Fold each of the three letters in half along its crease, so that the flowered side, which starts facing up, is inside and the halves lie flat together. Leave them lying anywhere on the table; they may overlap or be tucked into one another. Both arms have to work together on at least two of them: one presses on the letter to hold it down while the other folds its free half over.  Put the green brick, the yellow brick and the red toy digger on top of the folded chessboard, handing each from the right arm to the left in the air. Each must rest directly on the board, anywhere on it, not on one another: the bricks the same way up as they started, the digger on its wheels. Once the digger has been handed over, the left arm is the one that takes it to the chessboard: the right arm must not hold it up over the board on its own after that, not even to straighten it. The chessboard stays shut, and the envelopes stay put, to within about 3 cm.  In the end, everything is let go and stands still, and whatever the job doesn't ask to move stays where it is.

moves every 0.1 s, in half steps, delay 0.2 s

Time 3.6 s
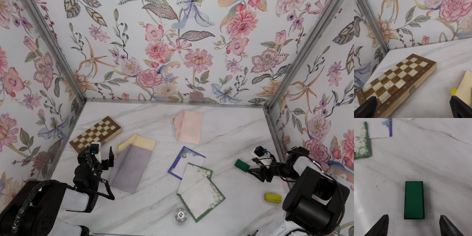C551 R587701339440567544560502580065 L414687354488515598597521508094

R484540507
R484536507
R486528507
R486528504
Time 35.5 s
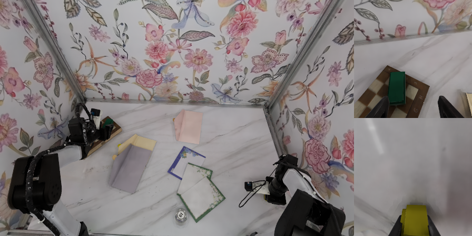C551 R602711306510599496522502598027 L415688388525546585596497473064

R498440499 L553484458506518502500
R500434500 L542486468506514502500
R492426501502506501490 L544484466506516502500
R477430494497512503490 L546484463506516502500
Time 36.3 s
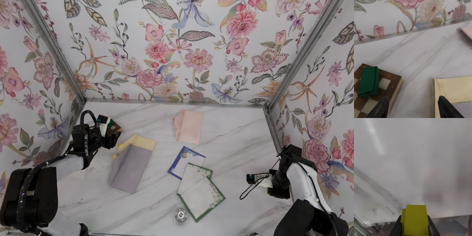C551 R600698309510599497527500596027 L427686376536545581592498460064

R432480504500564500490 L554492451504518501500
R433480509501566498490 L554494451502518501500
R431480511503568500490 L554492451502518501500
R431482511502570501490 L552492450502518501500
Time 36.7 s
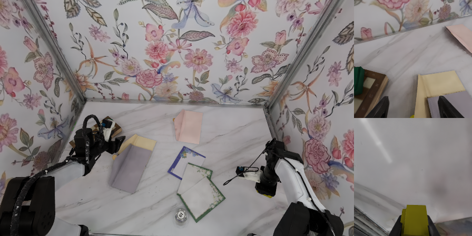C551 R589696310508599493545503589027 L434685371542545579589498454064

R431484511502570501490 L550496448502518501500
R430488510500570503490 L550500445502518501500
R427490510499568504490 L550502445500518500500
R427490510499568504490 L550500445499518502500
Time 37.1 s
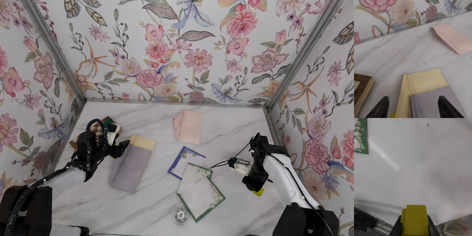C551 R579693312509599492567500574027 L441684364548543576585498448064

R427488513499568504490 L550498448500518503500
R427488513499570504490 L550500448500518503500
R427488513499570504490 L547504446499518502500
R426490511497568503490 L545506446499516502500
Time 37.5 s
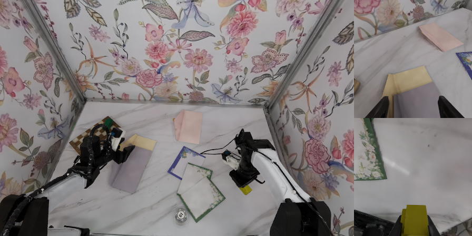C551 R568691314507599490585499552027 L448683358554543572581499441064

R426490511497568503490 L545504446499516502500
R425490513497568503490 L547502446499516502500
R427490513500568503490 L545504449499516502500
R426490514500568503490 L542506449499514502500
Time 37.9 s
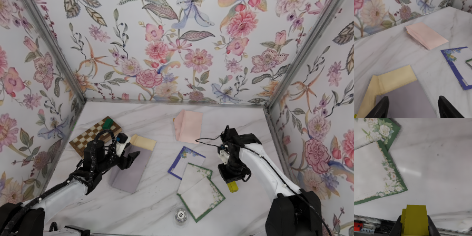C551 R555690317504599489597499523027 L456682350561543567575499433064

R427490513499568502490 L539508449499512502500
R428488515499568502490 L540506448497512503500
R428490515497566503490 L539504449499512502500
R429490514497566503490 L537506452499510502500
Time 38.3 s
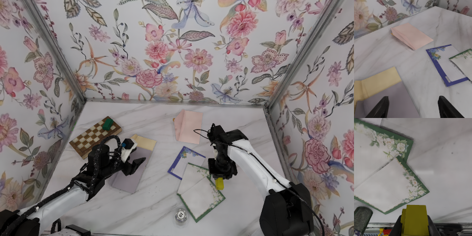C551 R543688320501599490600499494027 L463682343567543561568499427064

R429490514497566503490 L535510451496510502500
R428490515497566500490 L537510452496510502500
R428490515497566500490 L537506452496510502500
R428492515497566500490 L535506454496510502500
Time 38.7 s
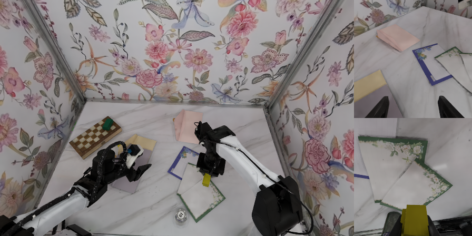C551 R532686322497599490594499466027 L470681336571542556562500421064

R432492514497566500490 L534508453497508503500
R432492514497566500490 L534508453497508503500
R453494510497550500490 L521510465
R457496508497546500490 L516508471497504500500
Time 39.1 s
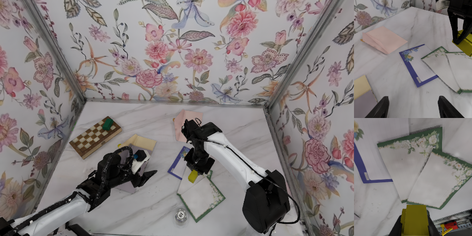C551 R522685324495600491583499444027 L476680330575543550556500417064

R462496508497542500490 L514508473497502500500
R458496510497540500490 L519508471499504502500
R468500507497530500490 L515506476
R475502505497526500490 L510504482499502502500
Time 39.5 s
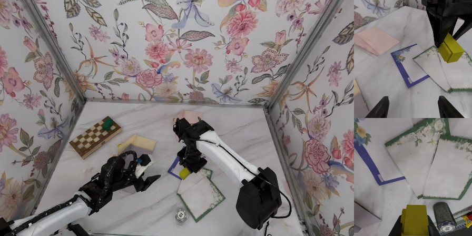C551 R513683326493600493567500426027 L481681325577543546551499414064

R479502503497524497490 L508504484
R478500505498522499490 L510504482500502500500
R476500507498520499490 L510502482
R481502505498520499490 L507502485
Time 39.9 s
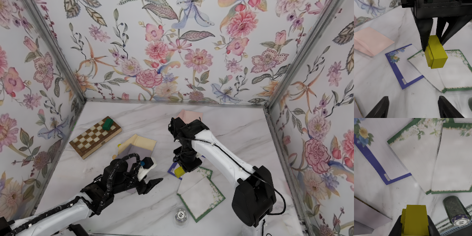C551 R510683327492599494559499419027 L483681322578544544549499413064

R479502506498518499490 L508502484500500500500
R481502505498518499490 L508502484500502500500
R486502504498514499490 L505500488
R492504504498510499490 L501500493
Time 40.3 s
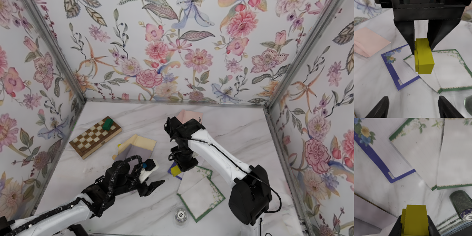C551 R506683328492599495551500414027 L485681320579544542548499412064

R497504503498506499490 L501500493
R497504503 L501500493
R497504503 L501500493
R497504503 L499500494
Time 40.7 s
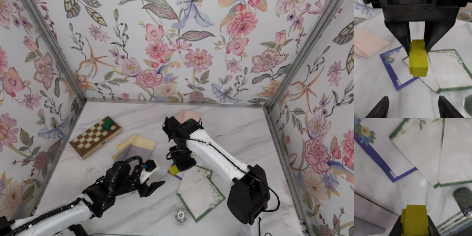C551 R505682328491599495548499412027 L486681320579544542547499412064

R499504502 L498502496
L497504497
L498506496
L500504497
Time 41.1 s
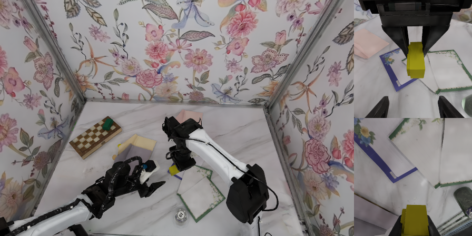C551 R504683328492599494547499412027 L486680319580543542547500412064

hold
hold
hold
L518500510
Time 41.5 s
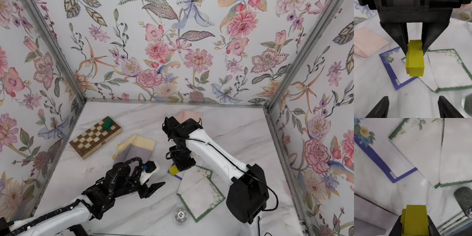C551 R504683328492600494546499411027 L486681319579544542547499412064

L536502516
L536500516
L542486524
L543472530508498494500
L547470531509498492500
L534474525506498492500
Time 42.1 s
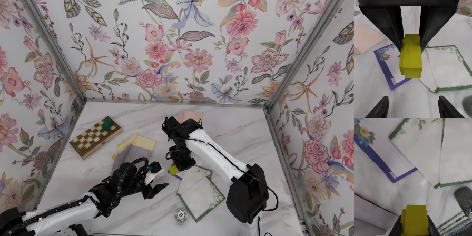C551 R504683328492600494546499411027 L489685319578548540547498412064

L529478524505498494500
L528478523505498494500
L531478523505498494500
L530480520505500494500
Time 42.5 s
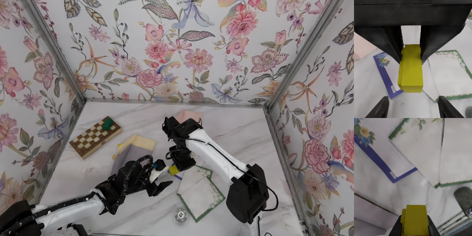C551 R504683328492600494546499411027 L493685321578547541547499412064

L530480520505500494500
L532480521507500495500
L527480517507500495500
L521480515505500494500
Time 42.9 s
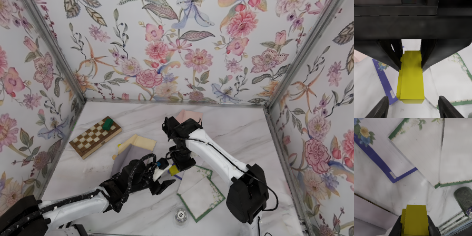C551 R504683328492600494546499411027 L496685323578547541547498412064

L516480516504500495500
L514480514504500495500
L514482514
L513486513
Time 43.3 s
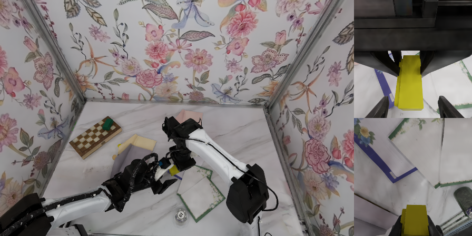C551 R504683328492600494546499411027 L498684323579546542547499412064

L510488510
L505492507
L503494503
L503496500
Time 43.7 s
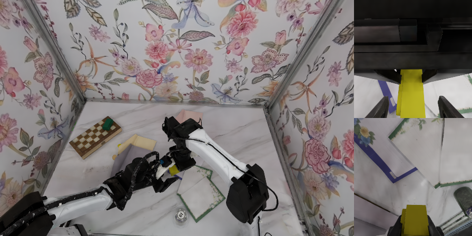C551 R504683328492600494546499411027 L499683324579545542547499412064

hold
hold
hold
hold
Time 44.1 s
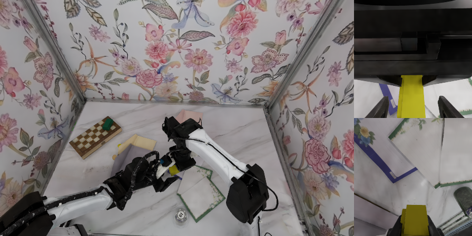C551 R504683328492600494546499411027 L499682325579544542547499412064

hold
L500502500500500500460
L500502500500500500460
L500500500500500500472
R497500503 L500500497500500500491
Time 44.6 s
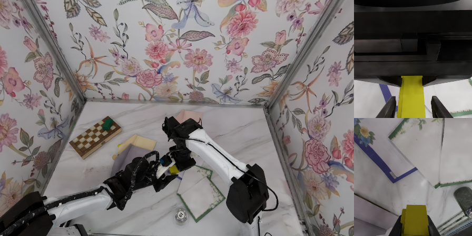C551 R505683328492600494547498411027 L499682325579544543547500412037

R497500503 L498500499500500500492
R497500503 L498500499500500500492
hold
R497500503
R497500503
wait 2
R497500503500500500539
R499500502500500500539
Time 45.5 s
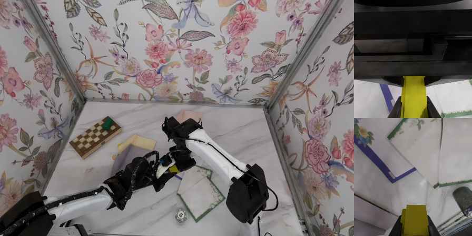C551 R505683328492600494547498412027 L499682325579544543548500412027

R500500500500500500524
R504502495
R504502495
R504502495
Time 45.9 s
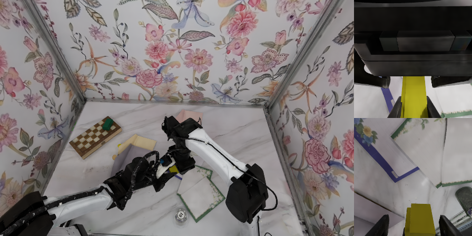C551 R504683329491599495547500412064 L499682325579544543548500412027

R504502495
R504502495
R526486506 L470502489
R547470515498498499500 L443502479500498500490
R543470514 L448502478
R538470508500490500500 L442504507499492502490
R526476490502478501500 L437514529497488503490
R519482477502470501500 L420526540495482506490
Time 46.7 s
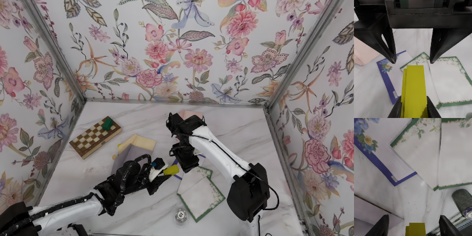C551 R508681331492600494546498411064 L493680322580541544549499413027

R517484470502466501500 L417524541496482507490
R514484467503464503500 L424518539498484506490
R510484466503462503500 L426516540497486503490
R506486464505460504500 L424520539496486505490
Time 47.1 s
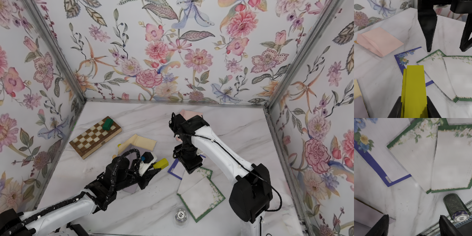C551 R511681328494599491556496417064 L481681330574542553558499419027

R504488467505460504500 L425520537496486505490
R505488468506460505500 L428518537497486503490
R504488473506460505500 L428518537497486503490
R504488473506460505500 L428518537496486502490
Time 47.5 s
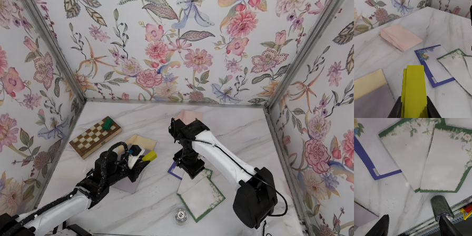C551 R512682323496599489568495427064 L470682337568542560566499425027

R503488474506460505500 L427520538496486502490
R504490473506460505500 L429522540496486502490
R504490473506460505500 L430518544496486502490
R504490473506462505500 L433510546499486502490
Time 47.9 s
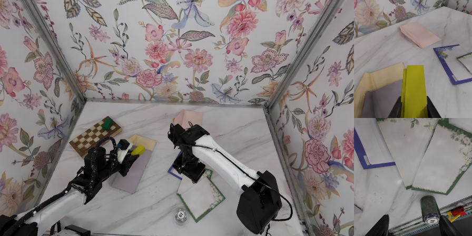C551 R512683317497599487581495442064 L456683345560543568575499434027

R503490474508462506500 L432502551502486501490
R504490473506462505500 L431494555504486501490
R504490473506460505500 L430494556506486499490
R503490474506460505500 L430494556506486499490
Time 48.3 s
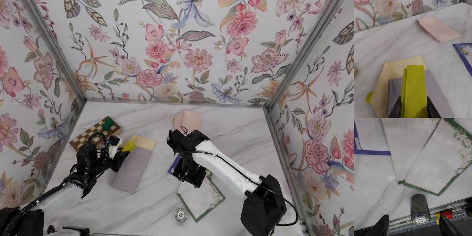C551 R513683312499599487590495457064 L444687351552545572582497443027

R504492473506460505500 L430496556504486501490
R506492474506462505500 L429496558504486501490
R505494475505462507500 L429494558506484502490
R503494474505462507500 L427498557504484501490
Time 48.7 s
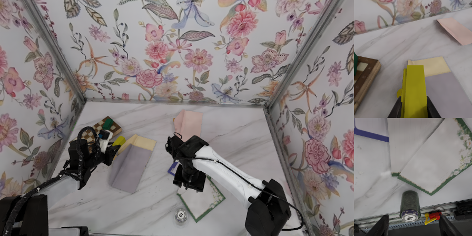C551 R514684307501599486596496474064 L432687359544545577587497452027

R503494474505460507500 L426500555504484501490
R502494473505460507500 L423500559503482503490
R503492474506460505500 L422500557503482503490
R503494474506462505500 L422500557503482503490
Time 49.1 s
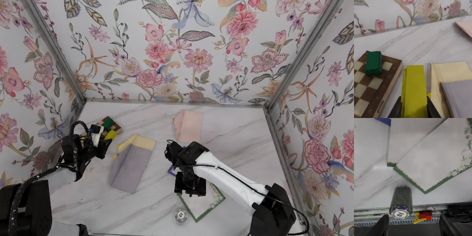C551 R514685302502599486600497491064 L420688367536545582592498461027

R503494474505462507500 L417502556502480501490
R504494473505462507500 L415506557502480501490
R503494474505460507500 L416508555502478501490
R504496467505454507500 L426526548502480501490
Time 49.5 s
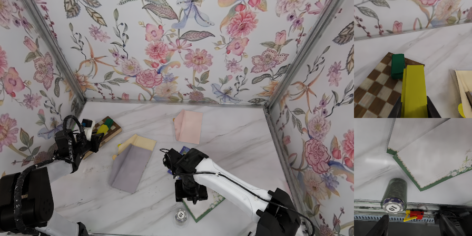C551 R515686297504599487600497509064 L409688375528544585595498469027

R503498461503448505500 L438544540500482500490
R504500457503444505500 L458564525500488500490
R503500456503442505500 L470572517500492500490
R504502457502442507500 L480556512502494501490
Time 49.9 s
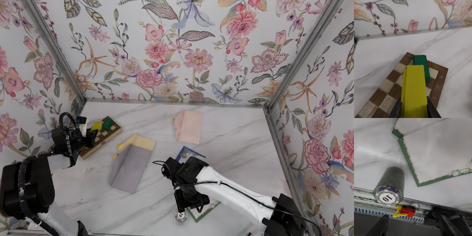C551 R516686292506599487596498527064 L400691381522544587597499476027

R504502457502442507500 L484546507502494501490
R504502457502442507500 L486532501
R503500456502442507500 L487524500
R503500456502442507500 L488520498
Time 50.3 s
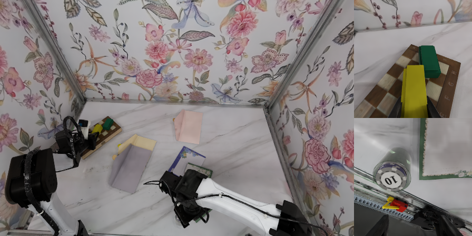C551 R517688283510599489583498556064 L398700383520544588598499478027

R504502457502442507500 L490522497
R504504457502442507500 L491524495496496499490
R504504457502442507500 L491526495496496499490
R502502457502442507500 L492524494494496498490
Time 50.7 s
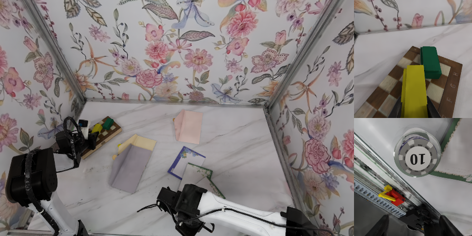C551 R518689274512599492563499577064 L398700384519542589598500478027

R502502457499444507500 L493516496
R502504457499444507500 L494504498
R503504456499444507500
R502508457501446506500
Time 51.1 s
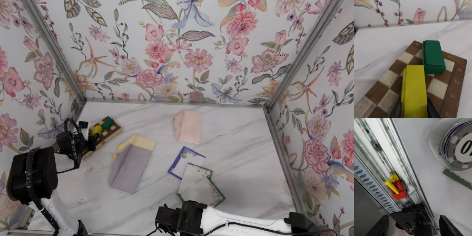C551 R519691267513599495538499592064 L397703383518544588598499480027

R499508463499452507500
R499508476498466506500
R496510489498480506500
R495512496499488507500
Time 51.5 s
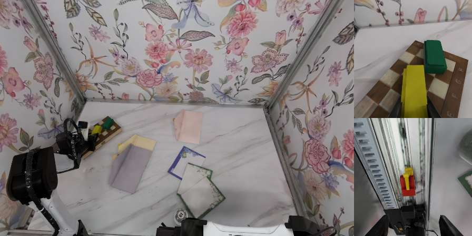C551 R520693260514599498513500599064 L396703383518544588598499480027

R495516496499492507500
R495516496501492506500
R494514498499494507500
R491514498498494506500
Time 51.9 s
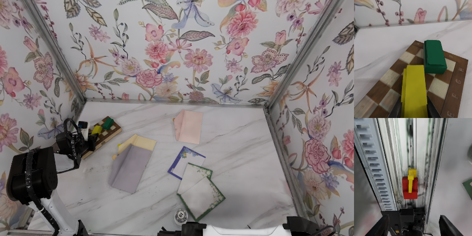C551 R520696259514599499507500600064 L396703383518544588598499480027

R494512498498496506500
R493508499499496504500
R494504498
R496502499
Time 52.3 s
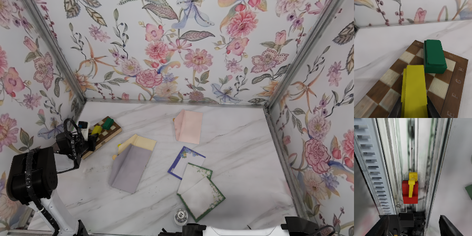C551 R520698259513599499506500600064 L396703383518544588598499480027

hold
hold
hold
R492526494 L500500500500500500539
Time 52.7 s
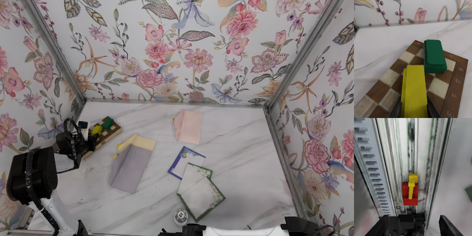C551 R520698259512599500506500600064 L396703383518544588598499480027

R486550491499500502500 L500500500500500500539
R486564491 L502498501502500501525
R484564494 L500496503
R481548498499504507500 L500472503
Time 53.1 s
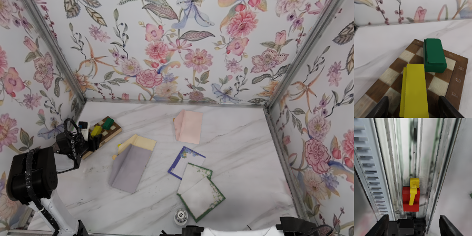C551 R520703258514599500504500600064 L397703383518545588598499480064

R481534498498504509500 L500452503
R484524497499504507500 L500442503
R487514497498504506500 L499428507506500502500
R491506498 L498432509506500502500
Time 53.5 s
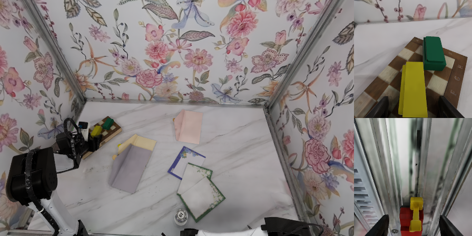C551 R519711258513599500504500600064 L397703382518546587598498481064

R494502498 L498444506
L500454503
L500458503
L499458504
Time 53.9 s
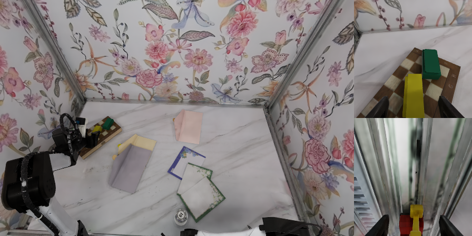C551 R518712258511599500504500600064 L397696383518545587598498481064

L498454506506500502500
L499452507506500502500
L499454507509500502500
L499458507509500502500
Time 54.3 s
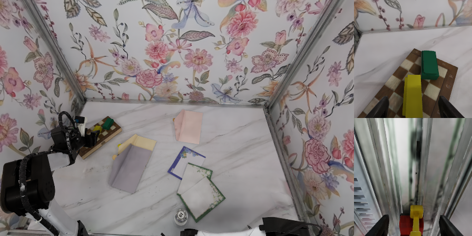C551 R518712258511599500504500600064 L397694382518547587598497481064

L499464504507500504500
L499468504506500502500
L499466507506500502500
L499466507509500502500
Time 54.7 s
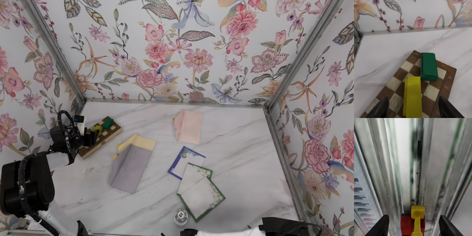C551 R518712258511599499505500600064 L397692382518547587598497481064

L498466509509500502500
L499470507509500502500
L499478507506500502500
L499488504
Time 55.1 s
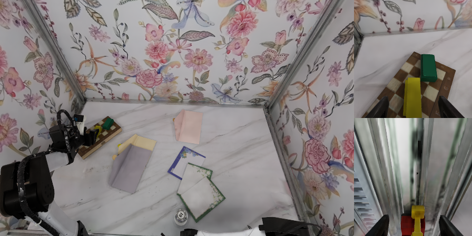C551 R518712258511599499505500600064 L397690382518546587598498481064

L500496503
hold
hold
hold
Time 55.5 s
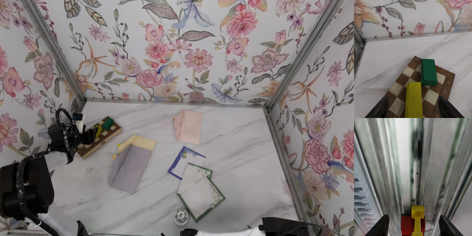C551 R518712258511599499505500600064 L396688383518544588598499481064

R500500500500500500460 L517500488500506500500
R500500500500500500460 L532498477500510500500
R500500500500500500472 L546500466500514500500
R500500500500500500489 L558508457498516499500
R500500500500500500490 L565516455496520499500
